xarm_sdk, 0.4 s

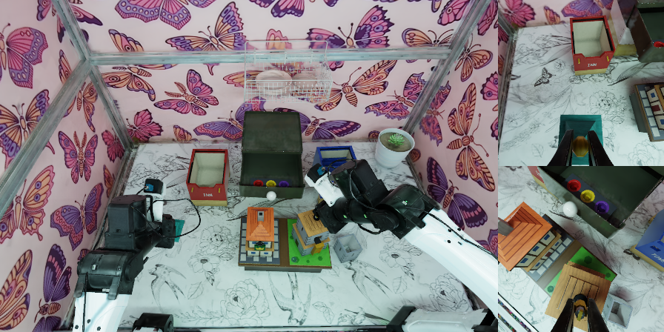R 254 -102 266, 46 37 -81, 63 -78 0, 14. L 233 281 274, 74 -9 -66, -13 -99 -1, 13. Camera -123 71 906, 64 0 -77, -1 -100 -1
right.set_servo_cartesian([253.7, -102.0, 266.2, -180.0, -35.8, 38.7])
right.set_gripper_position(131)
left.set_servo_cartesian([232.8, 281.1, 274.4, -179.1, -48.5, -8.3])
left.set_gripper_position(118)

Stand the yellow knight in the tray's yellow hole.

right.set_servo_cartesian([312.8, -63.9, 280.2, -180.1, -37.6, 37.8])
right.set_gripper_position(0)
left.set_servo_cartesian([232.8, 281.1, 274.3, -179.1, -48.5, -8.3])
left.set_gripper_position(63)
